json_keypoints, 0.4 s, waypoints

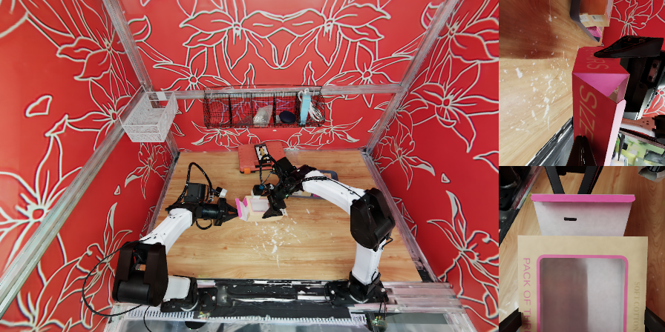R 290 20 145, -14 70 -70, 98 19 -1, 90. L 260 116 156, 11 -91 -41, 10 -40 91, 0. Camera -135 55 868, 67 1 -74, -3 -100 -4
{"right": {"points": [306.3, -64.4, 229.3, 235.4, 9.4, 145.8, 343.8, 29.9, 144.9]}, "left": {"points": [246.5, 225.1, 205.0, 260.8, 112.3, 165.4, 258.7, 120.2, 147.2]}}

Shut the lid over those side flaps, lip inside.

{"right": {"points": [306.4, -64.5, 229.4, 237.4, 9.8, 145.9, 342.0, 29.7, 145.1]}, "left": {"points": [258.4, 206.4, 217.9, 276.2, 93.8, 179.2, 274.2, 101.5, 160.9]}}
